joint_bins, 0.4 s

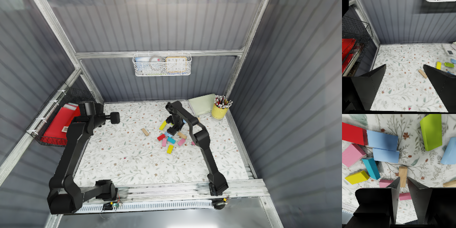R joints 27 138 122 -83 5 -22, 389 -123 57, -10 -14 -98, 76 -65 2, 15. L joints 0 70 76 -44 0 1, 355 307 308, 79 1 -61, 0 -100 -2, 86. Camera -129 -53 892, 63 -1 -78, -4 -100 -2

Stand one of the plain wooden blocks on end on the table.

127 137 132 128 127 134 121 128 128 128 128 128 128 255
